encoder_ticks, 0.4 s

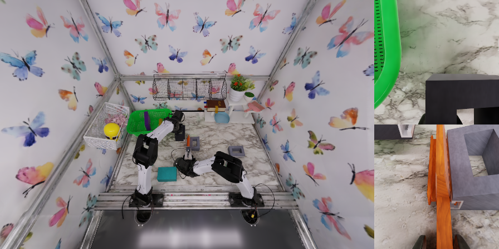R joints 67 125 67 1 53 51, 296 47 14, 86 -2 -51, -3 -100 0, 25. L joints -23 118 97 -43 -11 -21, 466 139 115, 48 0 -88, -1 -100 -1, 20. Camera -124 59 888, 64 0 -77, 0 -100 0
2810,3471,2805,2062,2656,2627,25,1788,3388,3152,1557,1927,1812,20

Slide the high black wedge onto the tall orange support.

2814,3450,2811,2010,2662,2639,0,1788,3388,3152,1557,1927,1812,0
